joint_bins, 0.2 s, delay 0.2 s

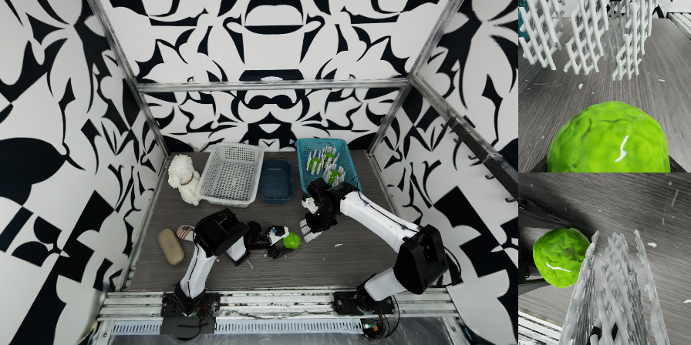R joints 30 88 69 -68 -9 12, 226 -143 119, -3 17 -98, 31 -93 -17, 9. L joints -44 124 32 77 36 9, 220 -61 25, 12 -96 -25, -99 -13 1, 67. Camera -127 63 907, 63 0 -78, -1 -100 0

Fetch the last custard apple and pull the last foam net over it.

129 130 120 137 129 129 28 128 128 128 128 128 128 162
